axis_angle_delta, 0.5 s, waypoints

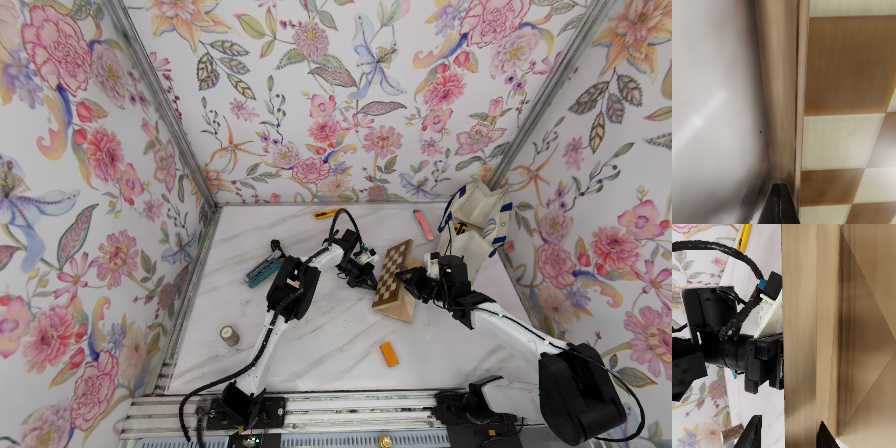R 328 -136 123, 59 60 -54, -22 -53 -82, 32. L 352 -77 13, -38 -77 -51, -20 -48 86, 0. Camera -89 79 899, 63 -2 -77, -2 -100 1

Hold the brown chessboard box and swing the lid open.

right position: 2.2 3.2 1.6; rotation: -0.36 0.34 -0.87 3.5; gripper: 3.2
left position: 1.8 2.7 0.2; rotation: 0.62 -0.47 0.63 2.0
